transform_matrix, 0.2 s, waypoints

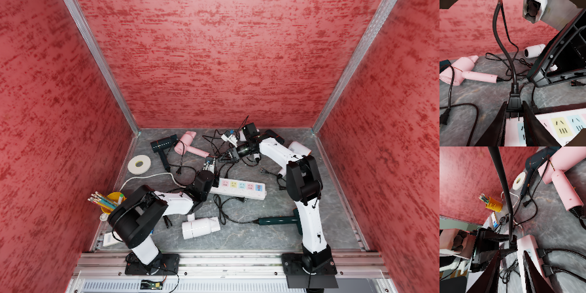R 409 33 151, -16 89 -42, 63 -24 -74, 35. L 378 76 117, 90 -23 -37, -25 -97 1, 27. Camera -90 44 877, 62 0 -78, 0 -100 0
right matrix: 0.764 0.625 -0.158 0.409 0.379 -0.238 0.894 0.033 0.522 -0.743 -0.419 0.151; gripper: 0.035
left matrix: 0.360 -0.246 0.900 0.378 -0.079 -0.969 -0.233 0.076 0.929 0.013 -0.369 0.117; gripper: 0.027

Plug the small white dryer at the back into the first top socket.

right matrix: 0.762 0.629 -0.154 0.409 0.374 -0.234 0.898 0.036 0.528 -0.742 -0.413 0.151
left matrix: 0.361 -0.246 0.900 0.379 -0.080 -0.969 -0.233 0.075 0.929 0.012 -0.370 0.117; gripper: 0.000
